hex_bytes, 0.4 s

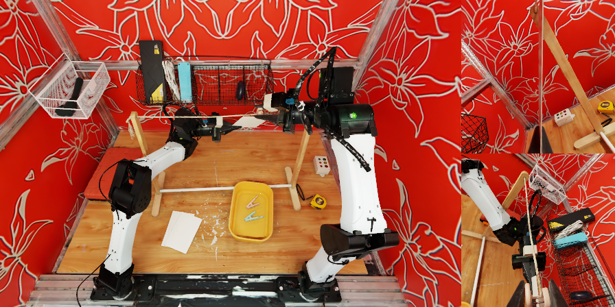R 74 377 453, -90 26 34, 12 -62 78, 19. L 24 546 576, 99 -12 -6, 2 55 -83, 0. Camera 871, 0 77 64, 100 1 0

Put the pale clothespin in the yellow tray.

8037F7809800800800DF28017FA7F9800800800FFF
